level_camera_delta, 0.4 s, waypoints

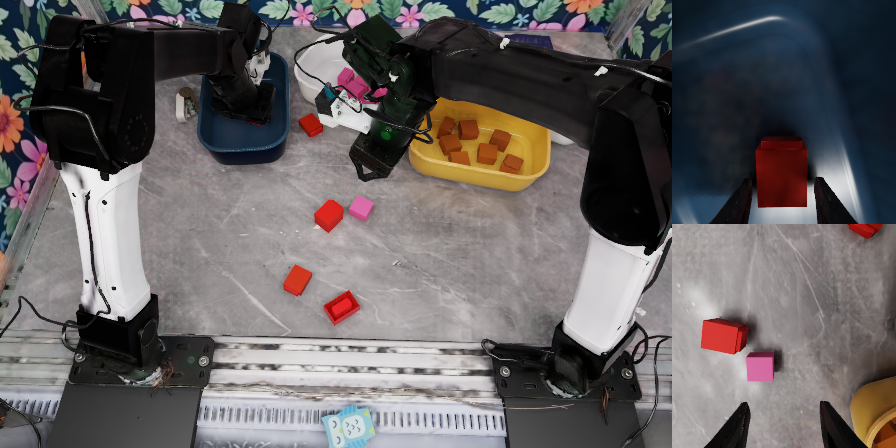R 57 586 429, -21 97 9, 50 2 87, 51. L -158 671 604, 8 94 32, 97 0 -25, 46. Camera 693, 0 88 48, 100 0 0

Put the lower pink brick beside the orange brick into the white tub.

R499523465498499493501 L500500500500500500501
